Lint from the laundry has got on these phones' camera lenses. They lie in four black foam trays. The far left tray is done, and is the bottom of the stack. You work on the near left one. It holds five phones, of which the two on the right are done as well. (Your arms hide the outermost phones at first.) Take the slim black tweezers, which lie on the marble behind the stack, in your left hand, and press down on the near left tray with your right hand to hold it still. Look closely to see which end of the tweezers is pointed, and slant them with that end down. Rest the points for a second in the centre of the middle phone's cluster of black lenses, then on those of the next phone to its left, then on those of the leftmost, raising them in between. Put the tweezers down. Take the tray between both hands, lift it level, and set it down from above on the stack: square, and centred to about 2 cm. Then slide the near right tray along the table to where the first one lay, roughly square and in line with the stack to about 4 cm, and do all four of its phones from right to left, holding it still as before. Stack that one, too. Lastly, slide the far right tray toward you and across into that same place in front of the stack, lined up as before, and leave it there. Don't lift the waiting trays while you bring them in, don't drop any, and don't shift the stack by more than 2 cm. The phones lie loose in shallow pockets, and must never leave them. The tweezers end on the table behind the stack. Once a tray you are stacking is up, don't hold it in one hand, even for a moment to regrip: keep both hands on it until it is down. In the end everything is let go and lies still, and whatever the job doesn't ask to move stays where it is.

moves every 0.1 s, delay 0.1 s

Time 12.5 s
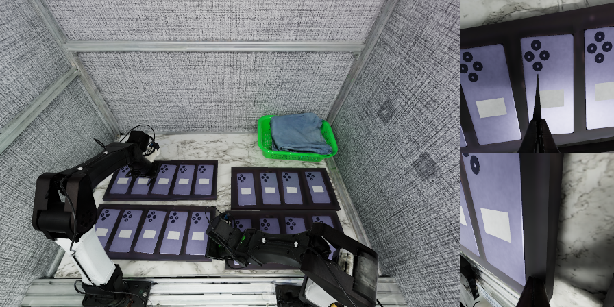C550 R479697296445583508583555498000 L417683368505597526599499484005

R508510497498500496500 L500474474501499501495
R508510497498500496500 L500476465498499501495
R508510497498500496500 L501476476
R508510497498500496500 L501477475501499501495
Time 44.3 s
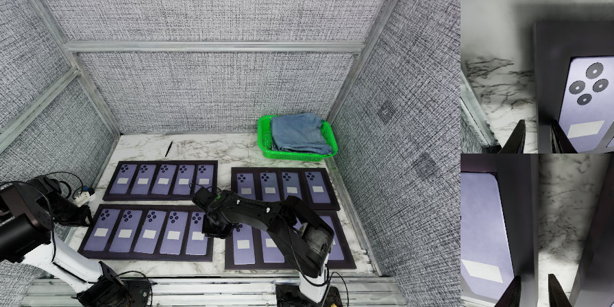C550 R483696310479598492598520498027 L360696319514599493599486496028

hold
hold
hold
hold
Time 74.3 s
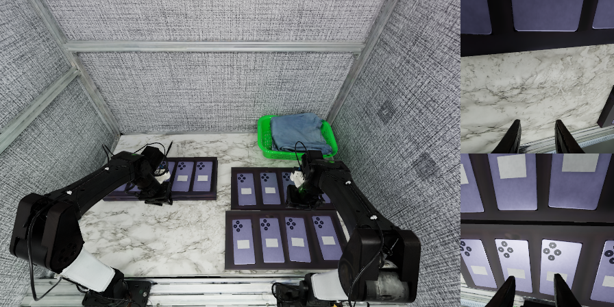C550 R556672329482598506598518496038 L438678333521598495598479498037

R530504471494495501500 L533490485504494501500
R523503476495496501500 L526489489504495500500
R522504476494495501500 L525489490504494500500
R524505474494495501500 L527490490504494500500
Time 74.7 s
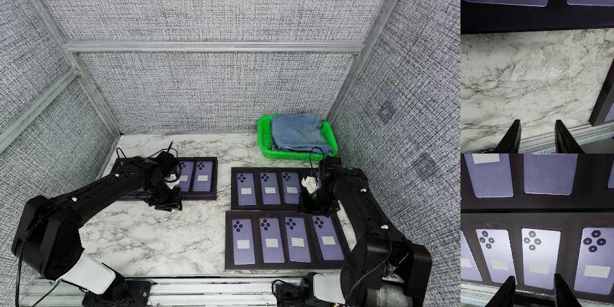C550 R566672323482598505598518496038 L448678328520598494598480499037

R530505470494495501500 L534490486504495500500
R522504475494496501500 L527490490504495500500
R520503475494494501500 L525490491504494499500
R523503474494494501500 L527491491504493499500
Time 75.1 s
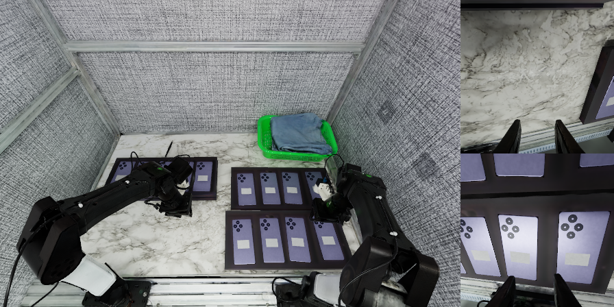C550 R576673317484599503599516496038 L459678322520598493598480499037

R529504469494495501500 L535491488504494499500
R521503474494496502500 L528491491504495499500
R519503475494494502500 L528491494504494500500
R522503474494494502500 L532492496504493500500
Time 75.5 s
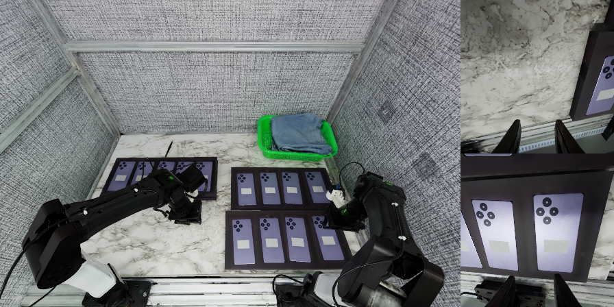C550 R586673311486599502599515496038 L468678315519598492598480499037

R528503471494495502500 L539492492504494500500
R520503477494495503500 L532492495504495499500
R520504479494494504500 L531491496503494499500
R523505479494494504500 L533491496503494499500
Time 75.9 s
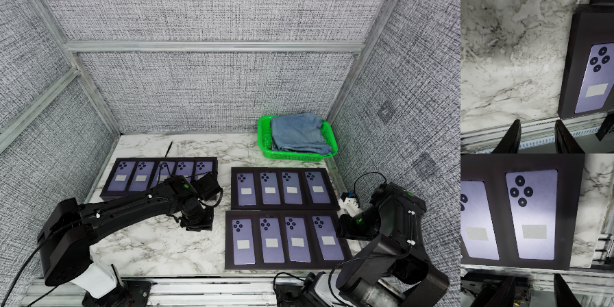C550 R595674303487599500599513496038 L478679310518598491598482500037

R531505476495495503500 L540492491503495499500
R523503482496496503500 L531492492503496499500
R517514487496495502500 L525503496503495498500
R515525490497495501500 L522513499503494498500
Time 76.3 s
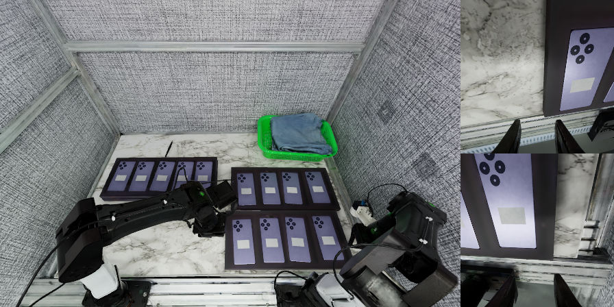C550 R604675296488599497599512496038 L488679305517598490598482500037

R514531491497496501500 L523519500503494498500
R509536491496497502500 L518524499503496499500
R505533495497497502500 L511523502504496499500
R503530498498497502500 L507519505504496498500
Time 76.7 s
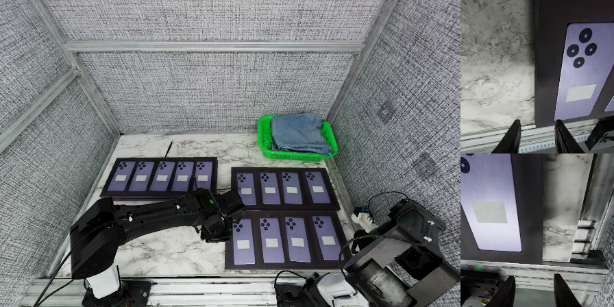C550 R608683294490599495599510499038 L493687303517598489598483502037

R501526499498498502500 L507514507504496498500
R501522499498499503500 L507510508504497498500
R499518499498499504500 L506506507504497498500
R497516498498499505500 L504505506504498499500
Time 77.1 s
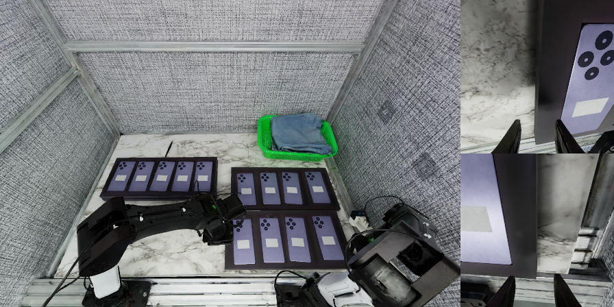C550 R609689294492600495600508501038 L494693303518598490598482503037

R495515497497500506500 L503505505504498499500
R494516497497500507500 L503506505504498499500
R493517497497500507500 L502507505503498500500
R492517497497500508500 L502507505503498500500
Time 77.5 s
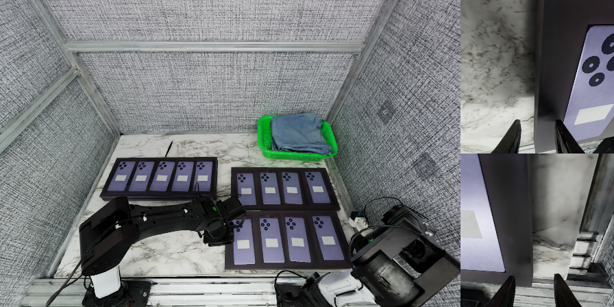C550 R611692294492600495600508501038 L494696303519598490598481503037

R492514497498499507500 L502503505503498500500
R492510497498499507500 L502500505503498499500
R491508497498500506500 L502497505504498499500
R491507498498500506500 L502497505503498499500
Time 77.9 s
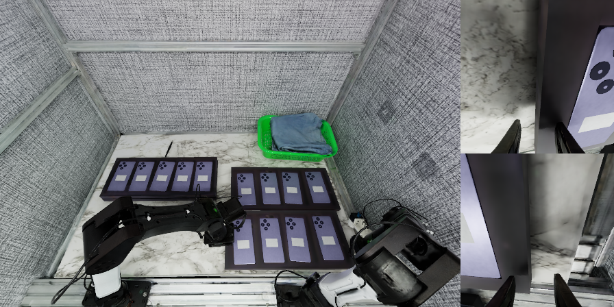C550 R611694294491599494600509501038 L495698303519598490598482503037

R490507498498500507500 L501497505503498500500
R490507498498500507500 L501496505503498500500
R491506498498500506500 L501496504503498500500
R492503498499500505500 L501496504503498500500
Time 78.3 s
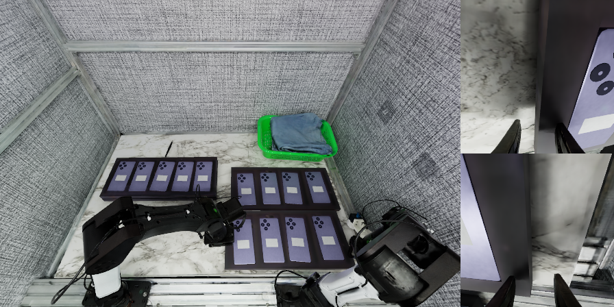C550 R610695294489599493599511501038 L495698303519598490598481504037

R495500499500500503500 L501496504503498500500
R496500499 L501497504
R498500500 L501497504
L501497504
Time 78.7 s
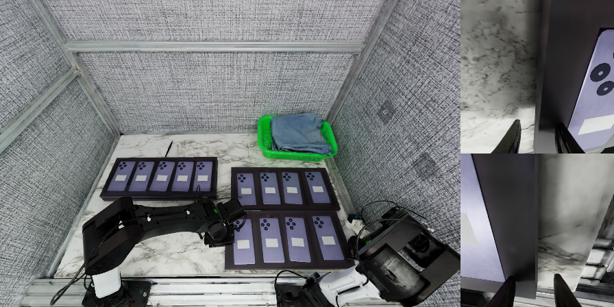C550 R609696293486599493599514501038 L495698303518598492598482505037

L501497503
L502497502
L502497501
L502497500
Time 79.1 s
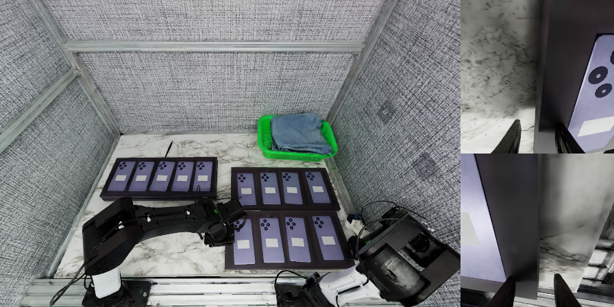C550 R608696293485599493599515501038 L495698304518598494598483505037

L502497499
L501497499
L501497499
L501497499
L501498499
hold
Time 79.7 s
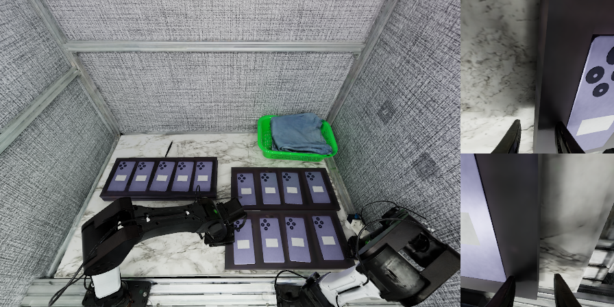C550 R608696293485599493599515501038 L495697304518598494598482505037

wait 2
R500503500 L502501500
R500506501 L503503501499501499500
R500509502500500501500 L504504502500501498500
R499509501 L504504502
R499507501 L501507501499501500500
R500505501 L498509499
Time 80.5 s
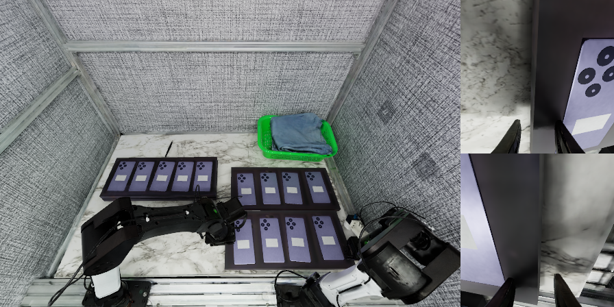C550 R608697293484598492599516501038 L496697305520598495598480505037

R500504501 L497510498
R499504501 L497510498
R499504501 L496510497498501502500
R499504501 L495511497498501503500
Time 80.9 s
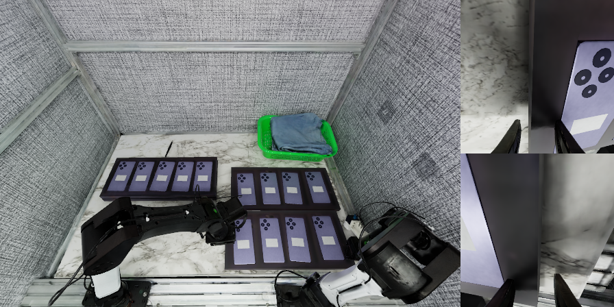C550 R608697293484598492599516501038 L496697305521598495598479505037

R499504501 L495511497498501503500
R499504501 L495510497498501503500
R499504501 L495510497498500503500
R499504501 L495509498498500503500
R499504501 L496506498
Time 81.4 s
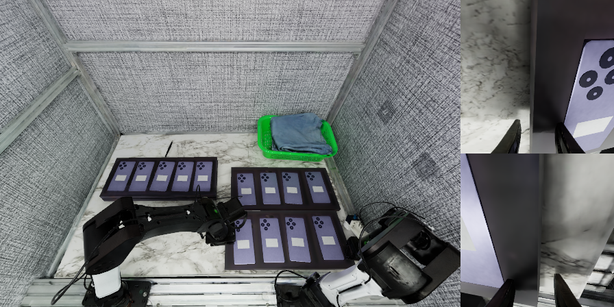C550 R608698293484598492599516501038 L496698305520598494598480505037

R499504501 L497505499
R499504501 L497505498
R499504501 L497505498
R493502500500501503500 L504501499500500500500
R487500499500501506500 L510498500501501498500
R483500497499501508500 L515495501501501496500
R478499496499501510500 L520493503502501494500
